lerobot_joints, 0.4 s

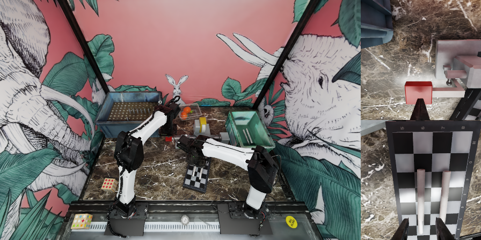R joints 54 103 78 -63 8 71, 216 -45 94, 12 -6 -99, -30 -95 2, 34. L joints -27 118 106 -72 -5 -29, 378 113 131, 13 1 -99, 1 -100 0, 0. Camera -120 43 879, 64 0 -77, 0 -100 0
{"right_j1.pos": 54.2, "right_j2.pos": 103.2, "right_j3.pos": 78.2, "right_j4.pos": -62.9, "right_j5.pos": 8.2, "right_j6.pos": 70.7, "right_grip.pos": 36, "left_j1.pos": -27.2, "left_j2.pos": 117.9, "left_j3.pos": 106.5, "left_j4.pos": -71.7, "left_j5.pos": -4.7, "left_j6.pos": -28.7, "left_grip.pos": 0}

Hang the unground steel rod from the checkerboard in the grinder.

{"right_j1.pos": 54.2, "right_j2.pos": 105.3, "right_j3.pos": 72.9, "right_j4.pos": -55.0, "right_j5.pos": 7.8, "right_j6.pos": 69.6, "right_grip.pos": 37, "left_j1.pos": -27.2, "left_j2.pos": 117.9, "left_j3.pos": 106.5, "left_j4.pos": -71.7, "left_j5.pos": -4.7, "left_j6.pos": -28.7, "left_grip.pos": 0}
